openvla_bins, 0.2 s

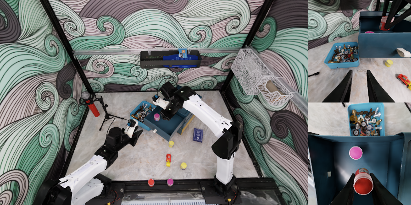R 65 76 798, -23 46 86, 63 -60 49, 33. L -88 159 807, 60 -33 73, 77 48 -42, 32. Camera 871, -1 -65 -76

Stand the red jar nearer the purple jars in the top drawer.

129 130 133 128 128 128 0 128 128 128 128 128 128 89
